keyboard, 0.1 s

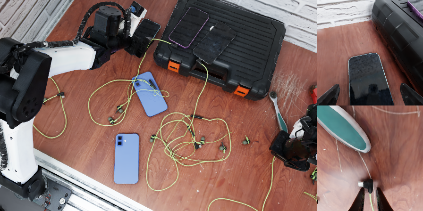R 370 744 89, 2 100 3, 81 0 -59, 21. L -51 715 486, 55 57 61, 75 -1 -67, 94. Camera 758, 1 95 30, 100 -1 0

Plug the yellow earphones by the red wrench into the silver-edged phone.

R> w1 x1
